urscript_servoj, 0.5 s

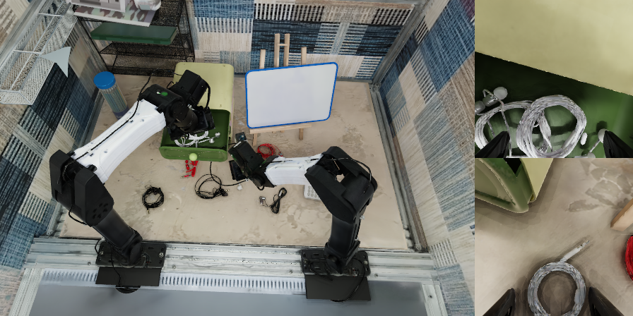R joints 48 107 54 -2 17 23, 320 -21 20, 57 21 -79, 34 -94 -1, 66. L joints -31 93 88 -61 -8 -45, 341 129 200, 39 -9 -92, 24 -95 19, 80. Camera -144 -7 907, 48 1 -88, 3 -100 1
servoj([0.8318, 1.8657, 0.9377, -0.0277, 0.3004, 0.4012]) # right
rq_move(74) # right
servoj([-0.5478, 1.6206, 1.5385, -1.0728, -0.1419, -0.7878]) # left
rq_move(37) # left

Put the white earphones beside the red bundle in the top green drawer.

servoj([0.8231, 1.8964, 0.9447, -0.0124, 0.3009, 0.3976]) # right
rq_move(107) # right
servoj([-0.5522, 1.6132, 1.6313, -1.1921, -0.1403, -0.7976]) # left
